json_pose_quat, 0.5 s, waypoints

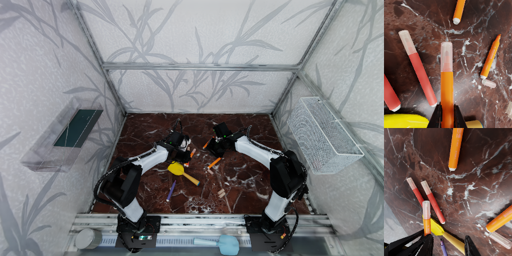R 349 -36 101, 22 48 -85, -41 -74 -52, 38. L 317 75 74, 23 -47 -85, -36 -85 38, 14. Camera -112 59 884, 63 0 -78, 0 -100 1
{"right": {"position": [0.349, -0.036, 0.101], "rotation": [0.269, -0.933, 0.235, -0.049], "gripper": 0.038}, "left": {"position": [0.317, 0.075, 0.074], "rotation": [0.223, 0.950, -0.152, 0.159], "gripper": 0.014}}

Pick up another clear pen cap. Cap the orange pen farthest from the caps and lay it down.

{"right": {"position": [0.304, -0.049, 0.090], "rotation": [0.155, -0.986, -0.049, -0.024]}, "left": {"position": [0.353, 0.167, 0.056], "rotation": [0.066, 0.965, -0.046, 0.249], "gripper": 0.000}}
